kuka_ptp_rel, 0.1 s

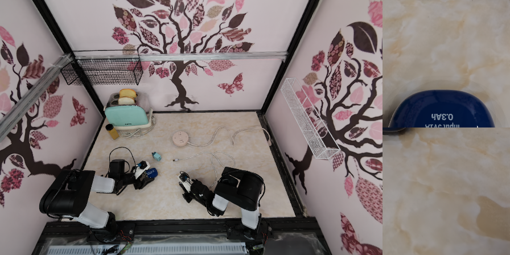R joints 60 107 17 61 10 6, 209 -3 12, 58 66 -48, 75 -67 0, 9. L joints -2 91 17 24 46 40, 263 174 13, 41 -73 -55, -87 -50 1, 56. Camera -123 -56 869, 64 0 -77, -2 -100 -1

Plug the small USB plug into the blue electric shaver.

R: PTP_REL {A1 -0.04, A2 -0.08, A3 0.13, A4 -0.14, A5 -0.09, A6 0.03}
R: GRIP(0.0)
L: PTP_REL {A1 -0.06, A2 0.02, A3 -0.07, A4 0.06, A5 -0.01, A6 -0.06}
L: GRIP(15.8)
